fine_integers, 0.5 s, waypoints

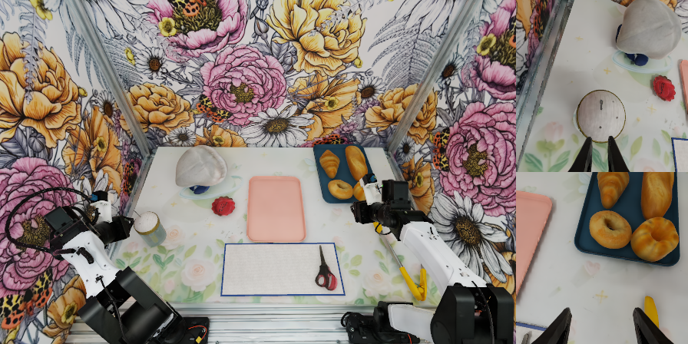R 339 -295 139, 66 11 -75, 17 -99 0, 59. L 265 459 179, 71 -14 -69, 10 -95 30, 16. Camera -131 53 886, 65 0 -76, 0 -100 -1
33919,-29488,13950,-28711,-2411,-10944,5880,26496,45890,17913,26635,3062,10950,1553

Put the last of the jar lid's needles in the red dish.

33919,-29486,13942,-28717,-2415,-10931,5962,26918,46162,18255,26436,2694,11487,1606
